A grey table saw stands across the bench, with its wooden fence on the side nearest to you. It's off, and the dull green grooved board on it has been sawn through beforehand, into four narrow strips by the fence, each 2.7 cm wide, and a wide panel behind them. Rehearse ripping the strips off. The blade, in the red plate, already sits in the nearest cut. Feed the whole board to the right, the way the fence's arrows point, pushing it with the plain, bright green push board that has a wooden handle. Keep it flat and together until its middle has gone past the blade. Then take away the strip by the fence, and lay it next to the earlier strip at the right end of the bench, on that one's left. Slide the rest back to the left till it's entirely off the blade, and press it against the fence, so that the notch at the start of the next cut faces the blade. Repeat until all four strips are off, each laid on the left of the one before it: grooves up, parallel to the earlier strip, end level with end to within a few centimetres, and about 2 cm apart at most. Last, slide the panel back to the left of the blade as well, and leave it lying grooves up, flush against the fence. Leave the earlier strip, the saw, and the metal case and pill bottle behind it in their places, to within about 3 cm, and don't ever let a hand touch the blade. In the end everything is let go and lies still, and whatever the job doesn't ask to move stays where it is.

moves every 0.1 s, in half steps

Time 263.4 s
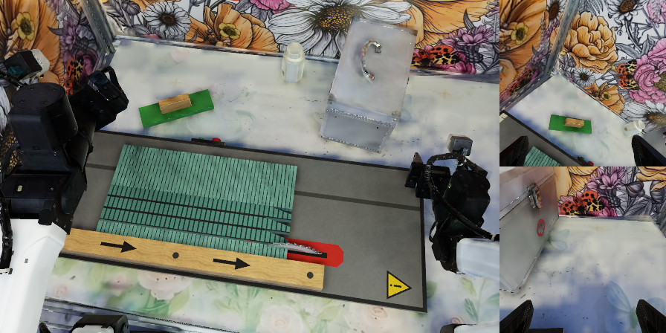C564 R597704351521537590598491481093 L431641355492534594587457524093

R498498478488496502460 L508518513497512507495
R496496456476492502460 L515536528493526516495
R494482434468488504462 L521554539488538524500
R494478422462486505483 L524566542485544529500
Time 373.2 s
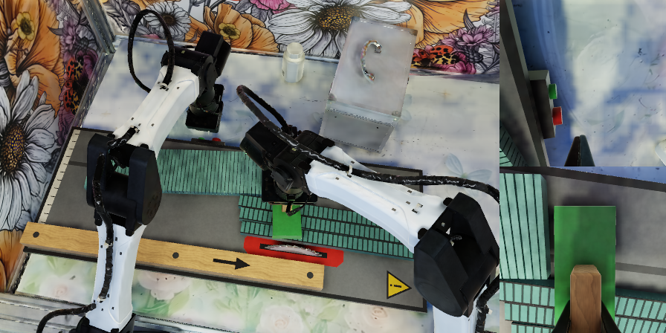C564 R515705331501598521600499498020 L474709378504598517516483597000

R521468506514506499490
R540454509520510500490
R551444513527512503490
R567458510527512501490
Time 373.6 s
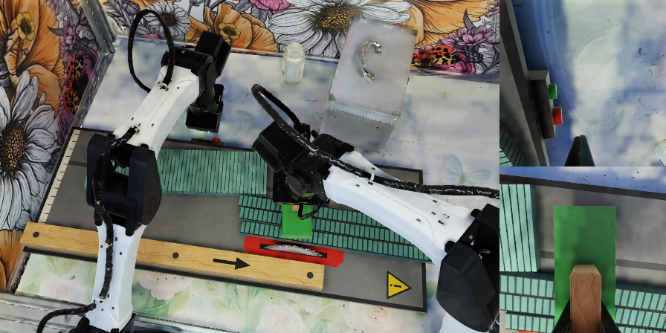C564 R521699329501596528600500495020 L474709378504598517516483597000

R576476505524510500490
R578490502520508498490
R576494503518508499490
R572492505518506499490
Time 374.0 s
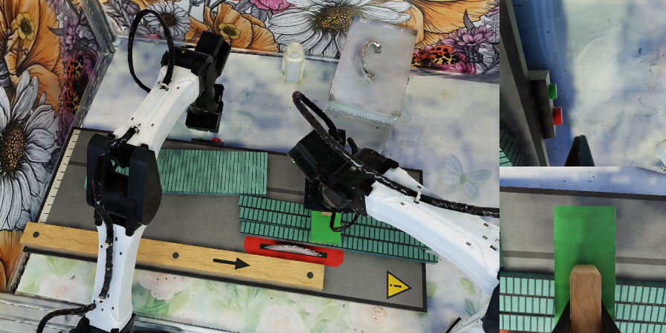C564 R536698326504594533599500490020 L474709378504598517516483597000

R570490508520504500490
R570490506518502501490
R570492504516502499490
R567494502512500500490
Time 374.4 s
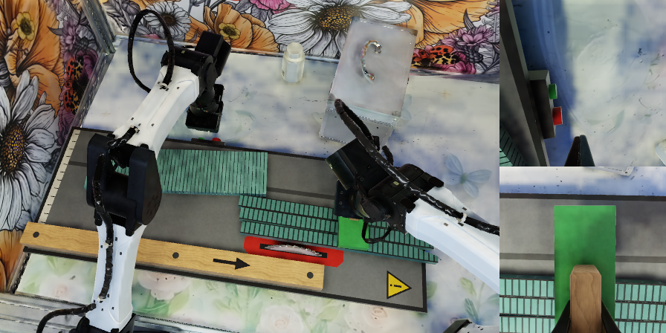C564 R549697324505593537599500487020 L474709378504598517516483597000

R565498500510498500490
R567500500508496501490
R567502498506494501490
R565502499507492503490
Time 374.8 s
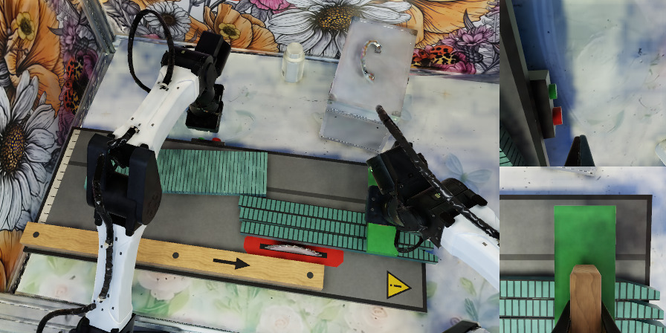C564 R563697321507592539599499485020 L474709378504598517516483597000

R563502499507490503490
R563500501507490503490
R561500501506488501490
R562500503506488501490
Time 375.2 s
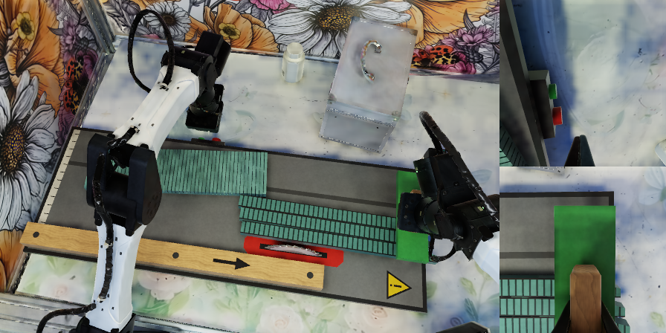C564 R577697317507592539599499484020 L474709378504598517516483597000

R561502501506486501490
R563502503506486501490
R563502503506486501490
R564500507508486501490
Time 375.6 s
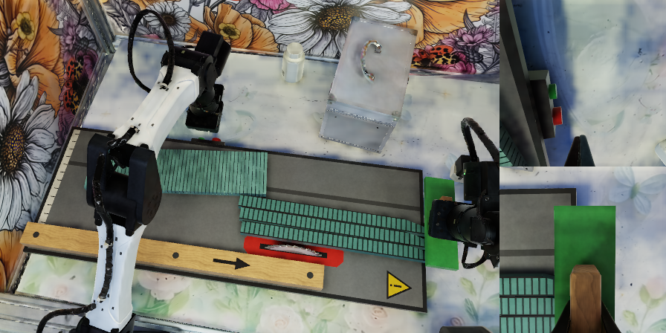C564 R591698314508592539599499483020 L474709378504598517516483597000

R565502509508486501490
R539500515509484503490
R528514521509486503490
R519526525507488503490
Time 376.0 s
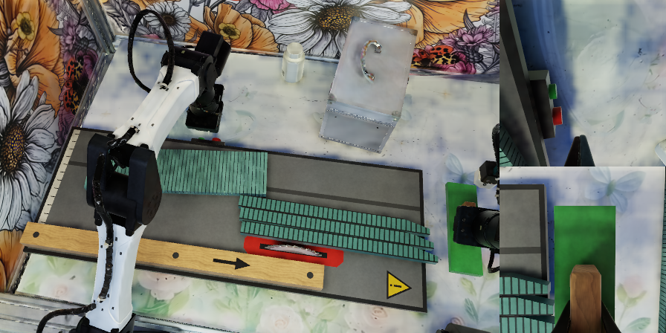C564 R600699312509592539599498484020 L474709378504598517516483597000

R521534525507492503490
R517528525504496501490
R508524533509494503490
R502522536509494503490
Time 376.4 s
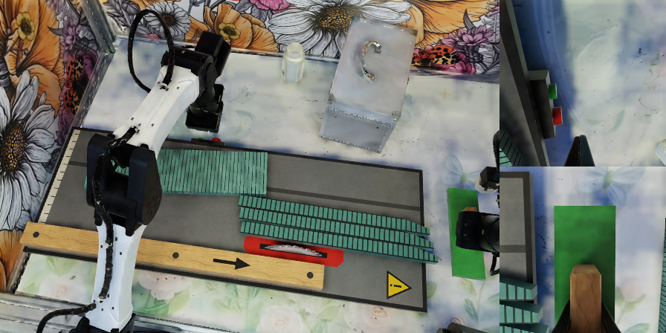C564 R603704311509592538599497485020 L474709378504598517516483597000

R500524536509494504490
R500524535509496504490
R500520533509496504490
R500514533509498504490
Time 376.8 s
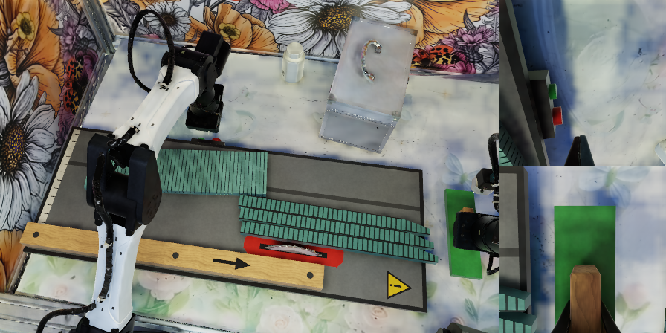C564 R603708312508592538599497485020 L474709378504598517516483597000

R496512533509498504490
R494514536507500505490
R492514534507500505490
R493510530505500505490
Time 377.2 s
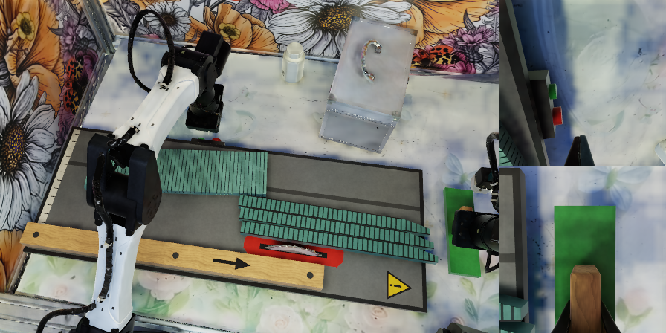C564 R603709314508592538599497485020 L474709378504598517516483597000

R493506528507500503490
R494504525507500503490
R496504525507500503490
R496504523505500503490
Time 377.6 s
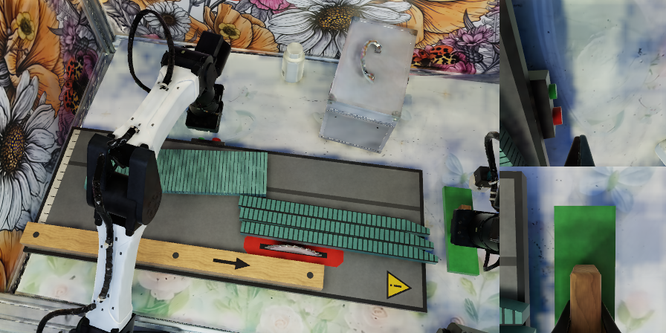C564 R603709315508592539599497485020 L474709378504598517516483597000

R496504521505500503490
R495500515
R498496511
R499496506
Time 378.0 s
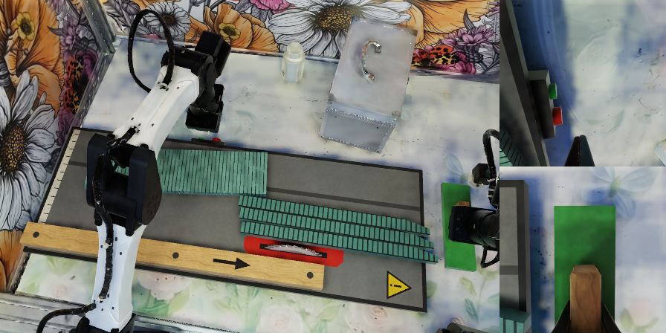C564 R603710317508591540599498485020 L474709378504598517516483597000

hold
hold
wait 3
R478498502499496506490
R454496504500490512490
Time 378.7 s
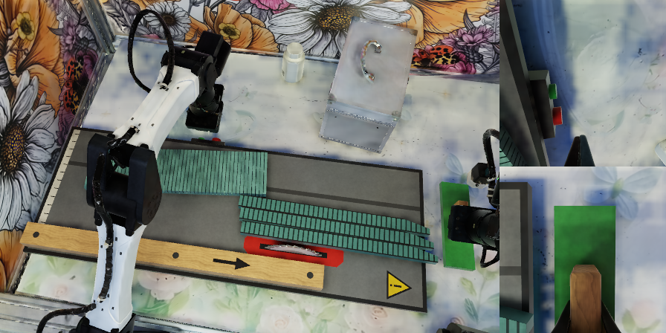C564 R601710317506591541599500486020 L474709378504598517516483597000

R434494508501486516490
R424492510502484520490
R426492515502492514490
R420490520504498511490
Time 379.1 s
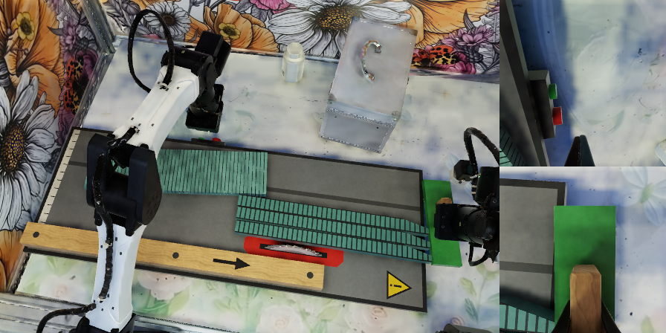C564 R594710319502591541600501493020 L474709378504598517516483597000

R406484529506500513490
R395480535509502519490
R393478538509504519490
R393478538512506520490
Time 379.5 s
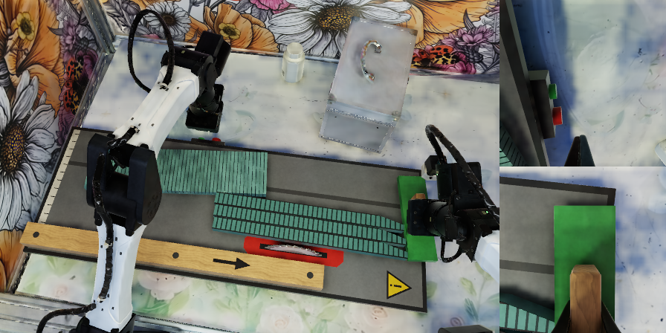C564 R581710321501591541600501496020 L474709378504598517516483597000

R395476537512508520490
R393476538512508520490
R391474540512508520490
R389472540512508520490
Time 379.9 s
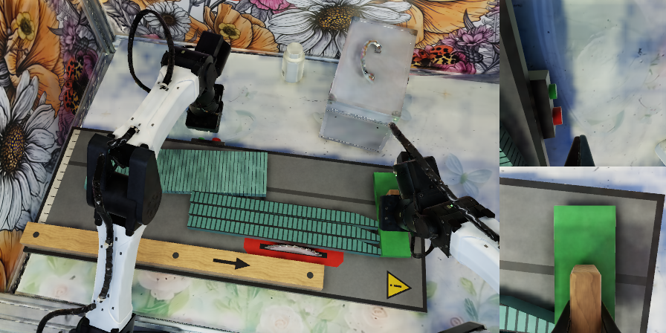C564 R568710323501591541600501496020 L474709378504598517516483597000

R391472538512508522490
R395470537514508522490
R397472535512508522490
R395472535512508520490
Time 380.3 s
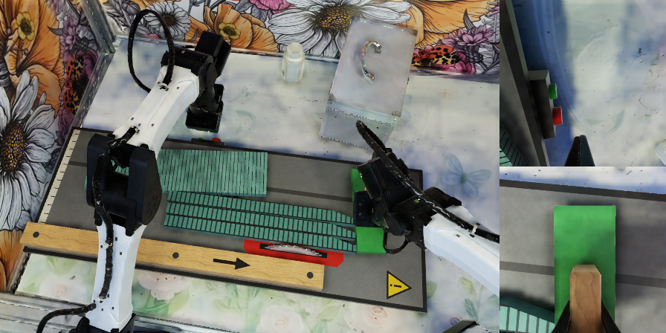C564 R556709325500591541600502495020 L474709378504598517516483597000

R395472535512506520490
R392472532512506520490
R397474529510506521490
R399474526509506519490
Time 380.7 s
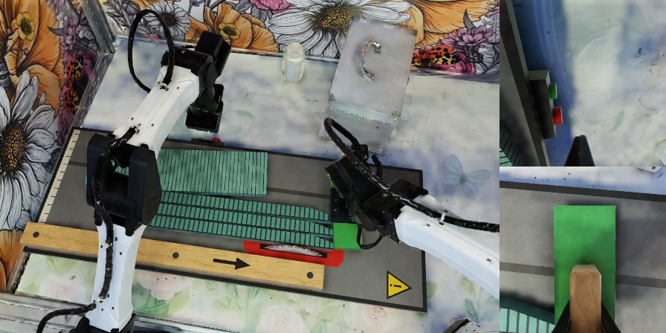C564 R545709327500591541600502495020 L474709378504598517516483597000

R397474527509506519490
R395474525509506519490
R393474527510506521490
R393474527510506523490
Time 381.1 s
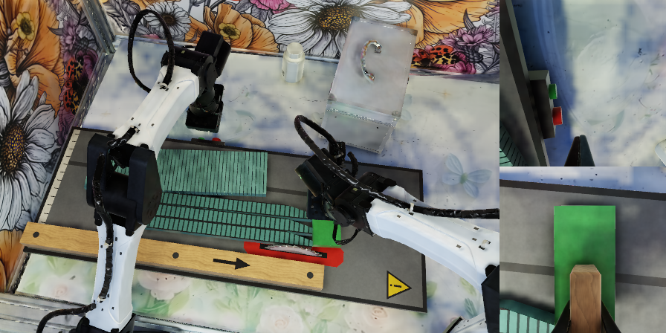C564 R535709329501592540600502494020 L474709378504598517516483597000

R395474525510506523490
R397474525510508521490
R396474523510508521490
R394474523510510521490
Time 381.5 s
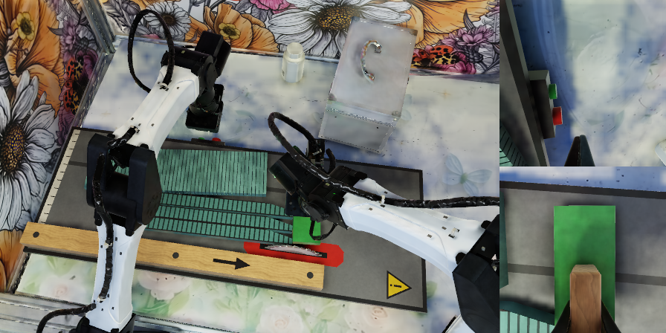C564 R525709330501592539600502493020 L474709378504598517516483597000

R396474521512510520490
R396474521512512520490
R398474520512512520490
R400476520510514521490
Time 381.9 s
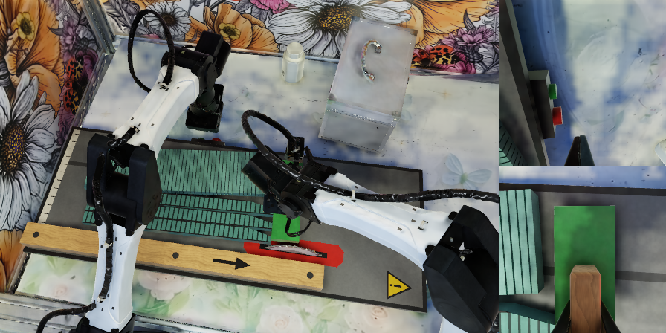C564 R515709331502592540599503490020 L474709378504598517516483597000

R404474517510516523490
R406472517511520525490
R423470514511518525490
R426472515513512528490
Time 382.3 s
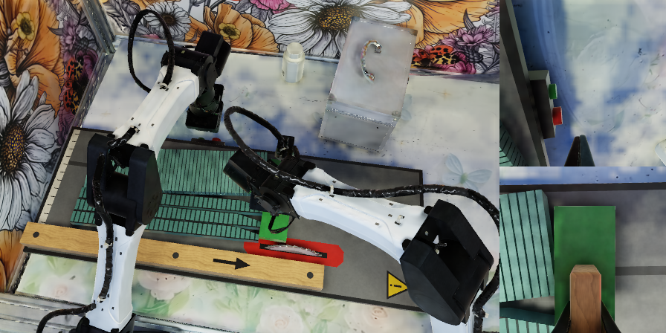C564 R511709331507592538599500483020 L474709378504598517516483597000

R448472514514506524490
R468472514513502518490
R474472513513500516490
R486478511510500512490
R494482509510500508490
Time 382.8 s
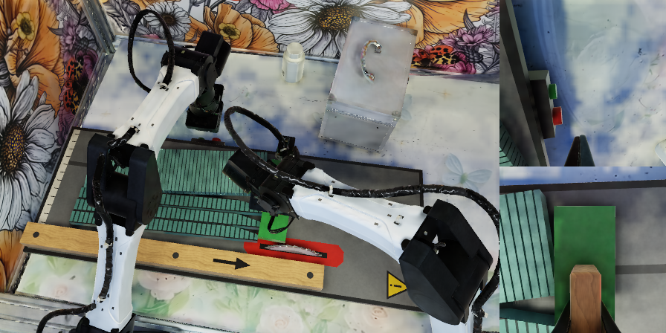C564 R511710331507592538598500482020 L474709378504598517516483597000

R501484508509500506490
R506482509509500504490
R512480508509500503490
R511480506506500501490
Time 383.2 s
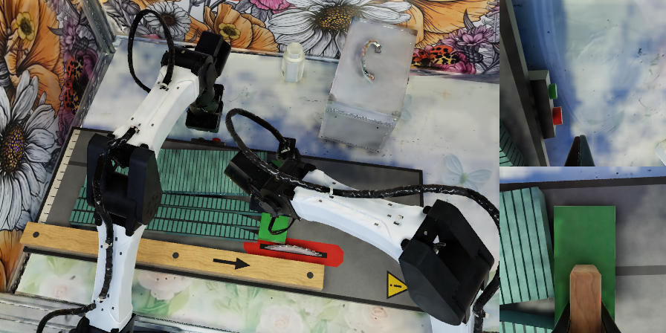C564 R511711331506592538598501482020 L474709378504598517516483597000

R515482503506500499490
R518484501
R524488500503500495490
R524488500503500495490
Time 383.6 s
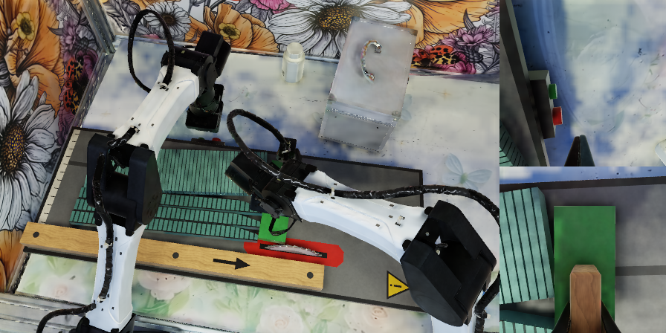C564 R511711331505592538598502482020 L474709378504598517516483597000

R524488498503500493490
R524486498503500493490
R524486500503500493490
R524486500503500493490
R524488498503500493490
R522488498503500493490
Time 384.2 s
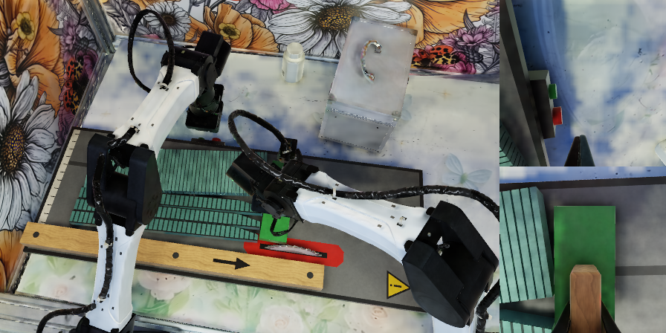C564 R512711331505592538598502482020 L474709378504598517516483597000

R518488501503500493490
R513488502
R509490503
R505492503
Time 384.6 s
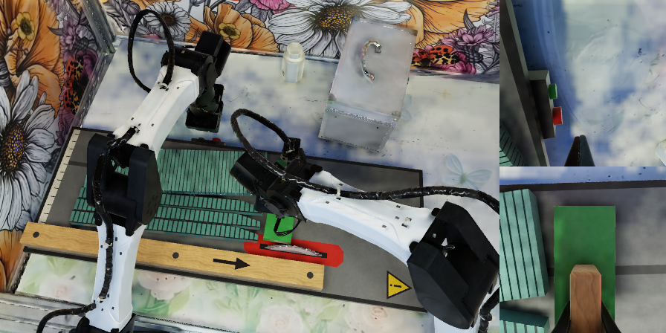C564 R514710331507592539598500482020 L474709378504598517516483597000

R502494502
hold
hold
R496498501
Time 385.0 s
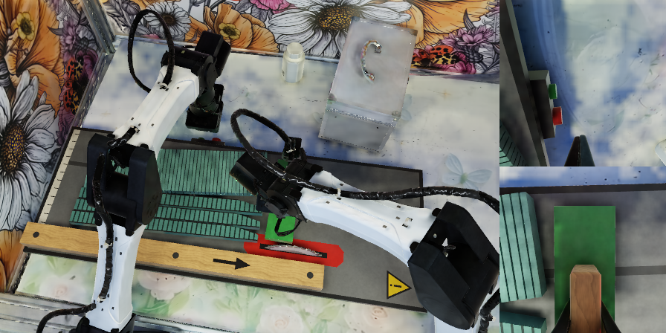C564 R515709331508592539598499482020 L474709378504598517516483597000

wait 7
R505494505503498504490 L495498485494500499500
R513490506507494507490 L492496469489502498500
R518504501505494503490 L487500460486500501500
R523526494500496498490 L486502454484500501500
R514532498497496496529 L489498461488500500500
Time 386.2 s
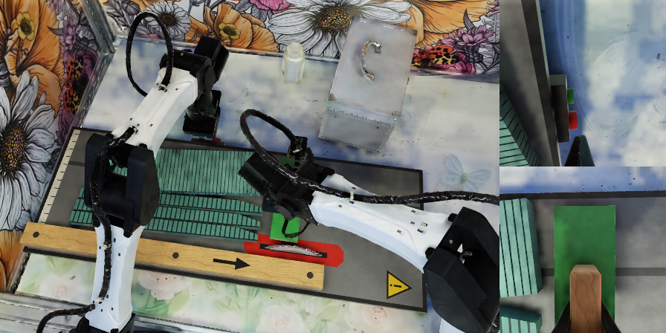C564 R517708331506591542599501484021 L472711374503599511516489598000

R508532497497498496529 L492498467489502498500
R504524499498498498524 L496496476491502497500
R507528493493498497500 L498494486
R510532488491498496500 L500492490
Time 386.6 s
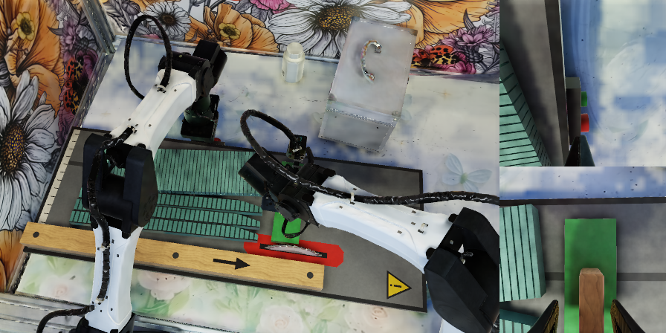C564 R516707332505589545599502485047 L471712371502600508516492598000

R512534488491498496500 L501492492
R515504483489498494500 L503492491
R515470481489498494500 L503492493
R509436484491496496500 L497502482494502499500
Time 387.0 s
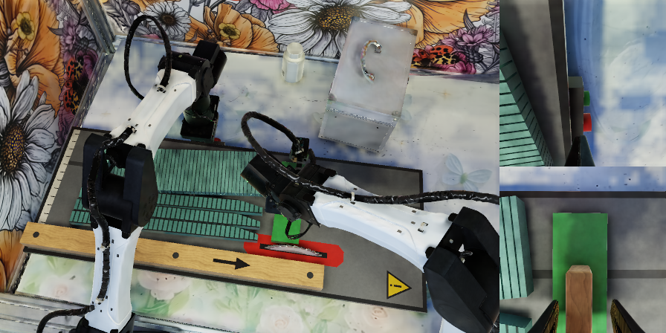C564 R519707331508590542599498485047 L471712371503600507516493598000

R502408487494494501500 L493512473490500502500
R500412488494492503500 L491518471490500502500
R518438474492476501490 L490522453478500504500
R534468463490462500490 L489522437470500505500
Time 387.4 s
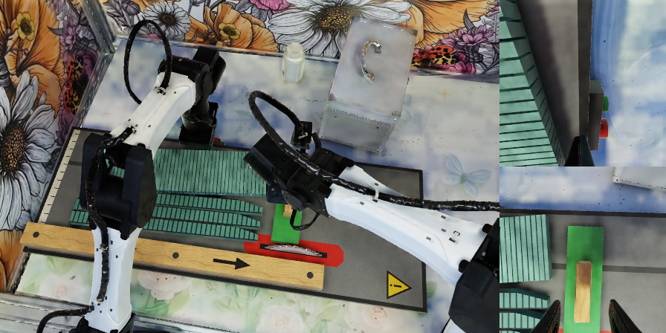C564 R519694330503590544600501491041 L470714366502600500516499599000

R552492452487450496493 L489526425463500507500
R554502452489444496500 L487534415455500510500
R549508455489440496500 L490520421463500509500
R543510456491436497500 L489508415465500508500
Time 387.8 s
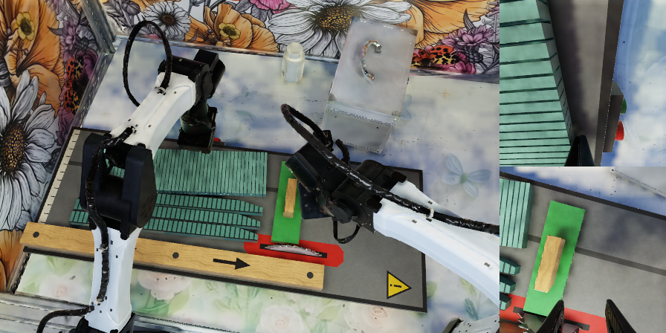C564 R531692323496592539599498514037 L470714363501600496516504599000

R543512456491436497500 L484508401461500509500
R542510454492434499500 L482508389459500509500
R546510449487434498500 L479508382455500510500
R547512445485434497500 L480510376451500511500
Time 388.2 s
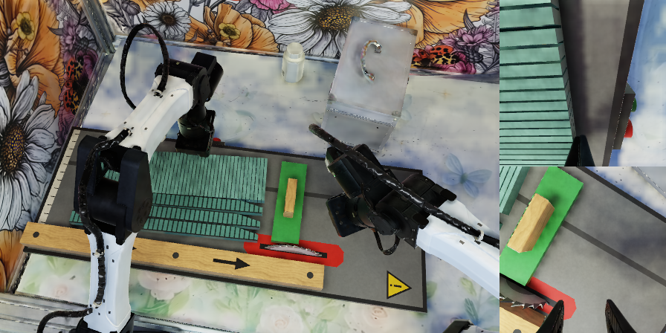C564 R542693317488593535592497540037 L469713360502600495516504599000

R549514442485432497500 L479510372450502513500
R550518438483432497500 L478510368448502514500
R549516436483432497500 L474508358446502514500
R546514437484432499500 L473508348440502517500
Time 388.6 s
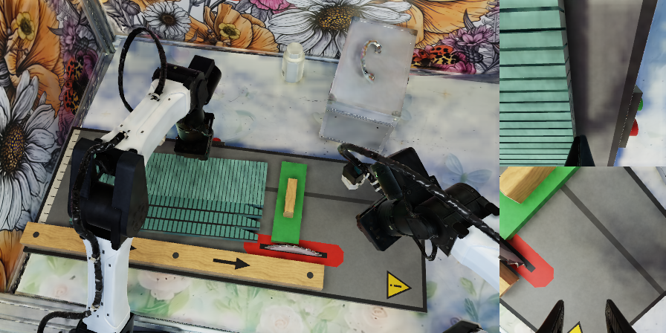C564 R553693312483595528578496563037 L469712358504600497516502599000

R523514449486446501500 L473508348438502517500
R503512461488462502500 L473508352436502518500
R509514460486460502500 L470508347434502518500
R506512466489468504500 L471508349434502518500
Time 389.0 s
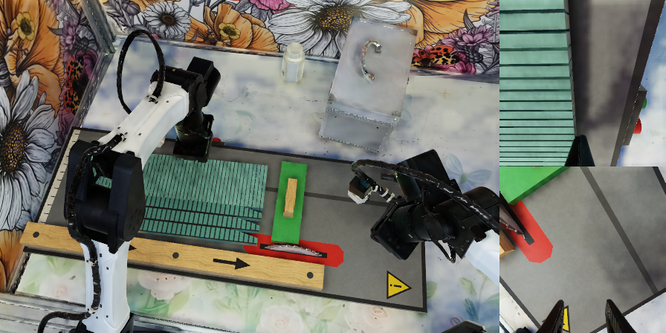C564 R558694308481596522565495576037 L469712357504600497516502599000

R505510471489476504500 L471510349434502518500
R492508477489484506500 L471510351434502520500
R486508480489490506500 L471510353434502520500
R487506482489492506500 L471510353434502520500
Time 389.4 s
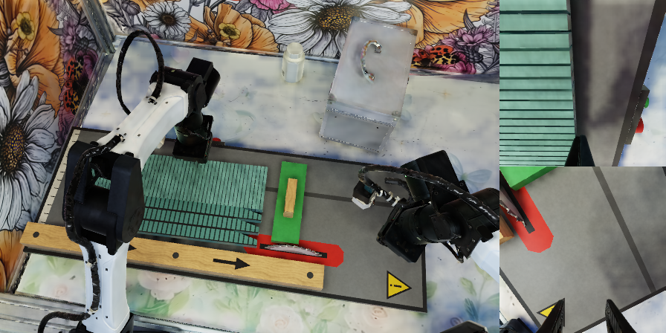C564 R559694307480596521560496580037 L469712357504600497516502599000

R487506482489494506500 L472510355434502520500
R489506486491496506500 L472510355434502520500
R492506491492498503500 L472510355434502520500
R495506495 L472510355434502520500
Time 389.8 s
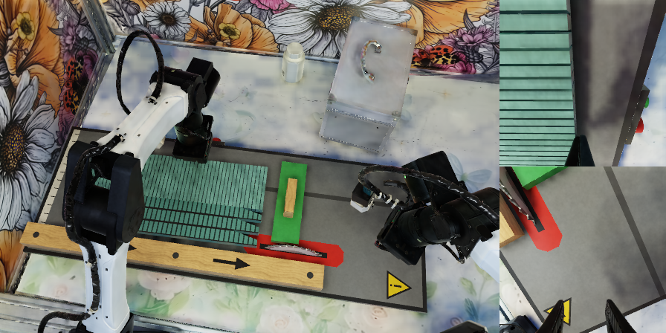C564 R558695305477596517558500581037 L469712357504600497516502599000

R498504498 L472510355434502520500
L472510355434502520500
L472510355434502520500
L472510355434502520500
R500500500 L500500500500500500500
hold
L499502496
L505502493
R513502496500490500500 L499504496498504513500
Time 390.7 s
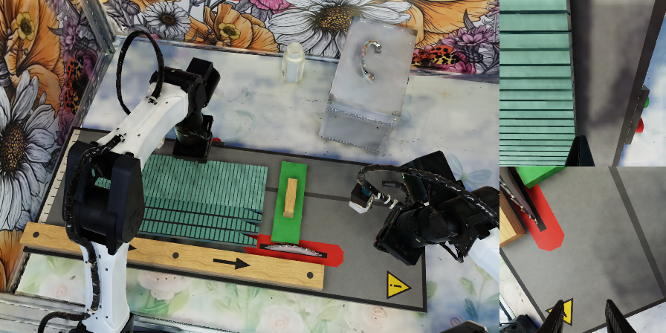C564 R558695304477596515558501582037 L469712357504600497516502599000

R527502491502480498500 L494506499501506526500
R537504489502478498500 L487504508503508540500
R543504488501478496500 L487504517507510550500
R526500489502482498500 L484512521508508555500
